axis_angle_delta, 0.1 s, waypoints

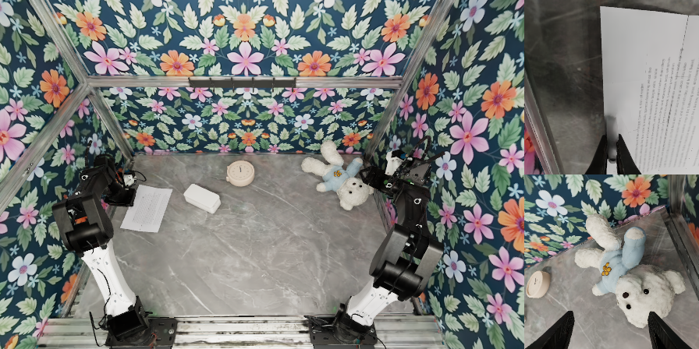R 454 -448 208, 77 23 -59, -11 -87 -48, 71. L 445 475 35, 16 -1 -99, -8 -100 0, 8. Camera -99 -50 935, 61 -1 -79, -1 -100 1

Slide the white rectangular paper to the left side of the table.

right position: 0.0 0.0 0.1; rotation: -0.31 0.93 -0.21 0.4; gripper: 7.2
left position: 0.6 1.1 -1.6; rotation: -0.15 0.46 0.88 3.9; gripper: 0.0
